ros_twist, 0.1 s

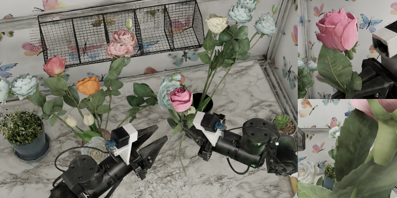R 150 -18 578, 63 77 -2, 75 -61 26, 3. L 113 52 612, 41 -89 21, -91 -41 2, 33. Camera -377 176 1460, 57 -12 -81, -21 -98 0

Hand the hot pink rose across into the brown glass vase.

right_twist: {linear: {x: 0.000, y: 0.000, z: 0.000}, angular: {x: 0.00, y: 0.00, z: 0.00}}
right_gripper: {position: 0.000}
left_twist: {linear: {x: 0.053, y: -0.100, z: 0.060}, angular: {x: -0.16, y: 0.01, z: 0.08}}
left_gripper: {position: 0.032}
